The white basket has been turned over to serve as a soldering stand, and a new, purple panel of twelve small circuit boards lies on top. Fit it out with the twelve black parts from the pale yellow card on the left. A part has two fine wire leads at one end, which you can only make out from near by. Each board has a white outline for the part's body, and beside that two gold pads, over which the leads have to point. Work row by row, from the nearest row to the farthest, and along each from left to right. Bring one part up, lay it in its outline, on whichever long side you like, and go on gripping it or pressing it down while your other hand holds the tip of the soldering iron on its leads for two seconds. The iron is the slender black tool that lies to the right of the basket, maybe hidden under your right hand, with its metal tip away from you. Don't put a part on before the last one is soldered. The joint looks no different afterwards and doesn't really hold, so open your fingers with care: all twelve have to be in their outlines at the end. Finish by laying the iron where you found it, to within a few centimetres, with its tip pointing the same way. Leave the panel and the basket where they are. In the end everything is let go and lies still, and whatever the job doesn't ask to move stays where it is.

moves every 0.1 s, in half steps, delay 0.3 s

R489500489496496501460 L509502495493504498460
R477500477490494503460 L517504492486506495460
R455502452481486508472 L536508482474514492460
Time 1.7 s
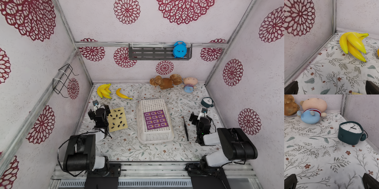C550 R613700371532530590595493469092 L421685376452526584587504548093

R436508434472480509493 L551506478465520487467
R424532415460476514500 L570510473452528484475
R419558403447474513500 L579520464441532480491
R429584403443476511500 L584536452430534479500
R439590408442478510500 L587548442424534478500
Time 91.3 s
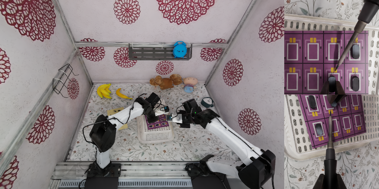C550 R558679347467587536503462593015 L527687352542590510519502402009

L495512496
L498506497
hold
hold
L499500498
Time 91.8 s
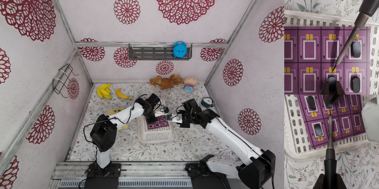C550 R558678347467587537503462592015 L527690351541591509519501402009

hold
hold
hold
hold
hold
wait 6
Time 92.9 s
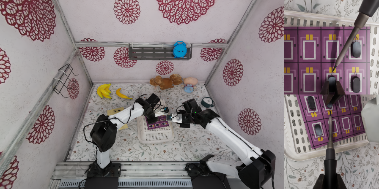C550 R558678347467587537503462592015 L527690352541591509519501402009

hold
hold
hold
hold
hold
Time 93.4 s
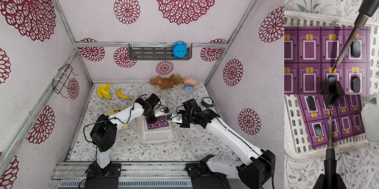C550 R558678347467587537503462592015 L527690352541591509519501402009

hold
hold
hold
R501496502 L499496498500498500513
R503494500 L499492498500498500513
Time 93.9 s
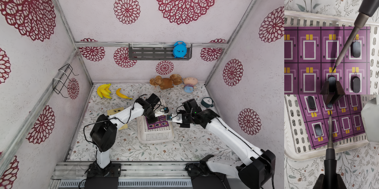C550 R558678347467587537503462592015 L527690352541591509519501402009

R507488499 L500488500500498500509
R509482498 L504480505
R519474495 L505472506
R529466495 L505466506
R546460494 L503448510506498495500
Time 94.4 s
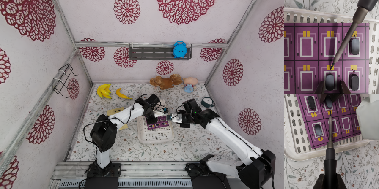C550 R558679347467587537503462593015 L526690351540591508519500402021

R555456493501492502490 L504434515508498494500
R563462494500490500490 L476426531507498492500
R562466492498488501490 L449424542507498492500
R555474490498486501490 L407442560508498494500
R546478487497486502490 L380454568508498494500
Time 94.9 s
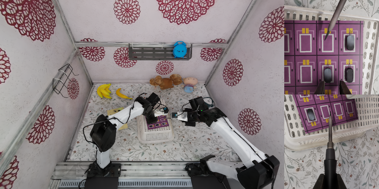C550 R568673349469587539507461592015 L525686350538592506518499402021

R529480485498484504490 L372460570509502493500
R517480486498486504490 L372468567509506493500
R503484488498486504490 L377482563509508493500
R496488488498488504490 L380490563511510494500
R491490489498490504490 L381508565511510494500
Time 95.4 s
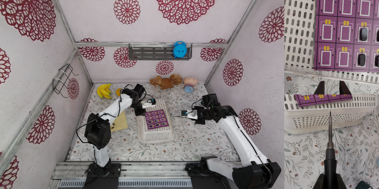C550 R579671349470587539506461592015 L503682362537592507525497403021

R493492491498492504490 L383524568509510495500
R494492492498494504490 L386542566508510497500
R494492492498494504490 L388548567509510495500
R495492494 L394550565509510495500
R496494495 L398550564512510496500
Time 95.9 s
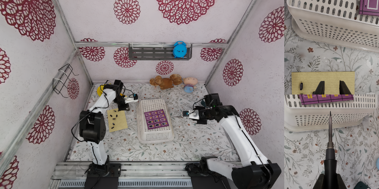C550 R580670349468587538503461592015 L473688375538592507527496404021

R498498497 L421554561513510497500
L440556557513508497500
L473554549513508497500
L492548545513504497500
L507534538513504497500
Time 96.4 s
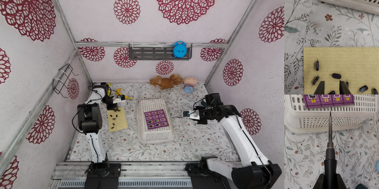C550 R579669348466587537502462592015 L453701382539592505526494404021

L511526530513502497500
L510518523509502498500
L511510517508500497500
L508502517506500498500
L507500512
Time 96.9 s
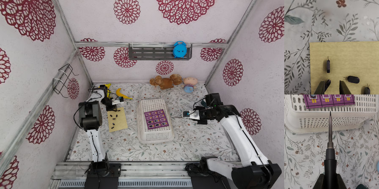C550 R579669348466587536502462592015 L451710387539592507524497403021

L506500511
L506500511
L506500508
L505500506
L504500505
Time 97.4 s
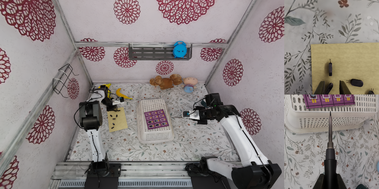C550 R579669348466587536502462592015 L451711388539592508523499403021

hold
hold
hold
hold
hold
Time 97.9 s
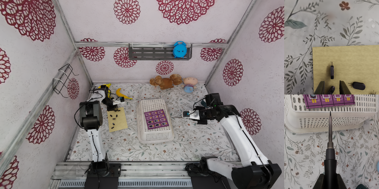C550 R579669348466587536502462592015 L452711388540591509523499403021

hold
hold
hold
hold
hold
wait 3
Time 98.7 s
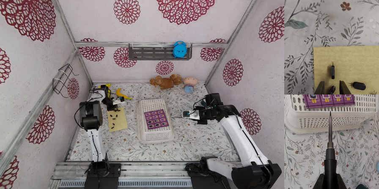C550 R579669348466587536502462592015 L452711389540591509524500403021

L502504499
L506510498
L512518499500498500500
L514526499500496500500
L512532496
L508534494497494500500
L502530496
L499528496
L498522494
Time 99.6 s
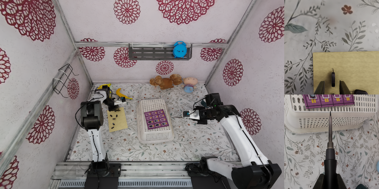C550 R579669348466587537502462592015 L454713389540591511525500403021

L499518493
L500514490
L500514490
L499514488
L500514490
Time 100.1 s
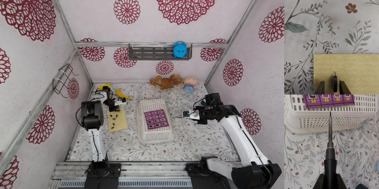C550 R579669348466587537502462592015 L454715390540591512526501403021

L500512490
L499506496
hold
hold
hold
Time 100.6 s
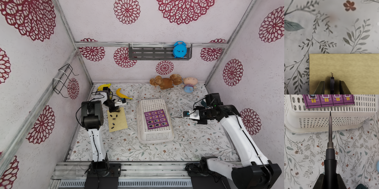C550 R579669348466587537502462592015 L454717389540591510526499403021

L500500500500500500485
L500500500500500500485
L500500500500500500492
hold
hold
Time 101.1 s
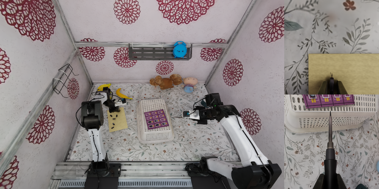C550 R579669348466587537502462592015 L454717389540591510526499403009

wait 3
L497488500
L497476500
L500448497
L503422498
L522388493
L542362482506502501500
L579348464507504499500
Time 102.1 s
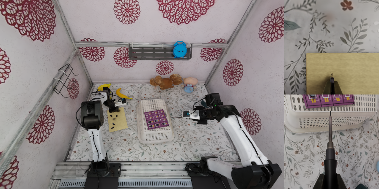C550 R579669348466587537502462592015 L454716388540591508526497404004

L603346453507504499500
L620364442
L626380440
L628402436503496500500
L628418436504494502500
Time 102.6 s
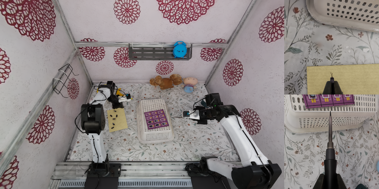C550 R579669348466587537502462592015 L471693382541591508521499402004

R496502501 L629436435506492501500
R491504502 L631452434506492501500
R483510501 L628468436506490501500
R477518500 L625476443508490501500
R472526499 L614480454510488500500
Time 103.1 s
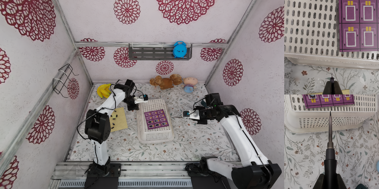C550 R579669348466587537502461592015 L501682367542591504516497401004

R474532500 L607482465512488499500
R477530500 L593490483512488499500
R481526502 L588498495510488497500
R486522501 L572508515512488496500
R490520500 L560514522512490496500
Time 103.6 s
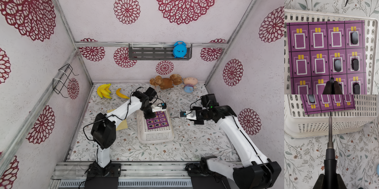C550 R574672349466586537501461592015 L526682352540592502514496401004

R494518499 L545506528512490496500
R496518498 L535500531514492495500
R496516495 L525488532514494495500
R498516494 L518480526514496495500
R498516494 L514478525514496495500
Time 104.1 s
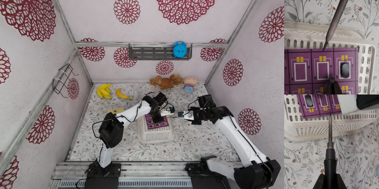C550 R573673349466586538503460592015 L535689350538592503517496402004

R498516494 L513478523514498495500
R498512494 L512478521512498496500
R498506497 L510480520512498496500
L508482517509498495500
L506488511506498498500
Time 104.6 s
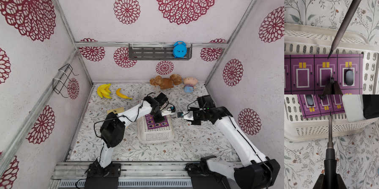C550 R572674349466587537502461592015 L537689352539592505519498402004

L502492506
L502492503
hold
hold
hold
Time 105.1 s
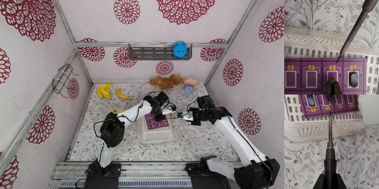C550 R572674349466587537502462592015 L538687354540591509520501402004

hold
R494504499 L499506498
R488508501 L498510497499502498500
R491506502 L498510497
R491506505 L498514497
R492504506 L496518495
R491506505 L496518495
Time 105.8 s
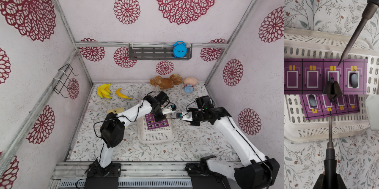C550 R571676348466587536501462593015 L538687354541591510520502402004

R494506505 L496518495
R494506505 L496516495
R496506505 L495516494
R498506504 L495516494
R501502504 L495514494
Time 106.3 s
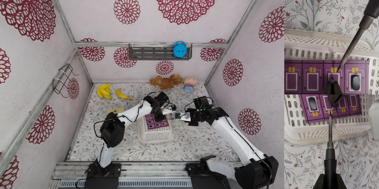C550 R569677349466587536502462593015 L539688355541591510520502402004

L495512494
R500498503 L495512494
L495508494
hold
L499502496
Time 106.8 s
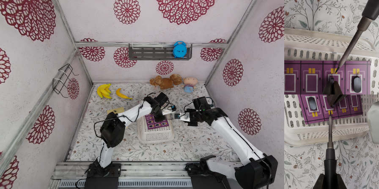C550 R569678349467587536502462593015 L538689354541591510520502402004

L499502496
L496500495
L496502495
L496502495
L496500495
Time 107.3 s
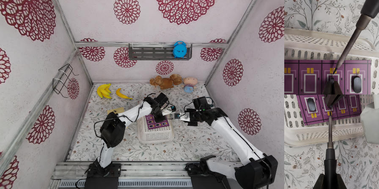C550 R569678349467587537502462592015 L539690354542590510520501402004

L496500495
L496500495
L496500495
L496498498
L496498498
L496498498
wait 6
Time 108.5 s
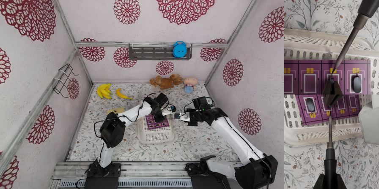C550 R569678349467587537502462592015 L539690354542590509519501402004

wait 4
R502496499 L501494502503498500519
R503494498 L502490503503498500519
R506488498 L505484506503498498512
R510482497 L507480512505498496500
R523472497 L509474515506498495500
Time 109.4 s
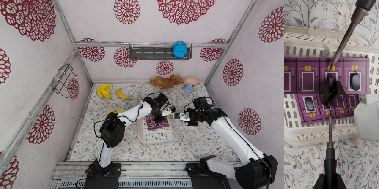C550 R569678349467587537502462592015 L537690352540592507519499402021

R534460499 L512468516508498494500
R542450515 L509456518508494494500
R538448526 L504446518508492494500
R524462527498494501490 L471440525508476494500
R513478523496492501490 L438440531508462497500
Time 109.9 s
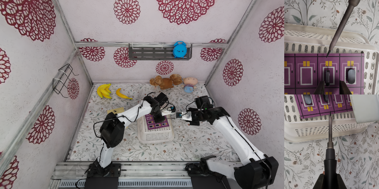C550 R574674351469587538505461592015 L537687351539592506519498402022

R503490508494492502490 L392454541508444497500
R502492499495492504490 L364472550506432498500
R499490496498494504490 L349494554504426499500
R498490497498496504490 L356502562508424497500
R498490497498496504490 L358508562509424495500
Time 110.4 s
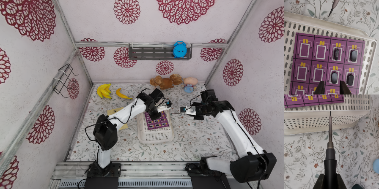C550 R578670356469587538503461592015 L526679353537592513534499406022

R499490498 L361510563512426496500
R499492498 L363520561512426496500
R499496498 L363530559513426497500
L364548553513426497500
L367558550514426499500
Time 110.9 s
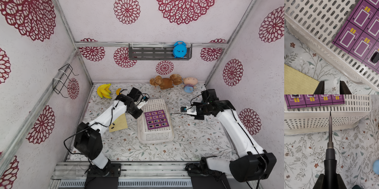C550 R578669355468587537502461592015 L494681359526593525573499431022

L375564552516428498500
L383564555517430499500
L403562561520436500500
L418562564520442500500
L445562566518454501500
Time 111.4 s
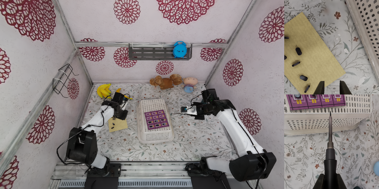C550 R577669355466587536502462593015 L466694362511594531595499470022

L461564564514462502500
L477550556514474502500
L484536551516480501500
L485520539514486502500
L486512531512488503500
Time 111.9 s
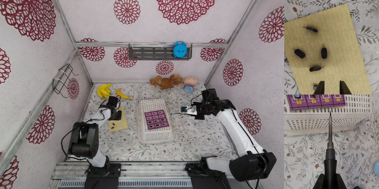C550 R577669355466587536502462593015 L454708368501594535600500498022

L487508525510490503500
L488510520510490503500
L488510520508492504500
L488510517507492502500
L489508516507494502500
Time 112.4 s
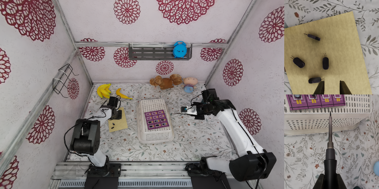C550 R577669355466587536502462593015 L454709370500593538600499501022

L493504511506494501500
L496500508
L499500506
hold
hold
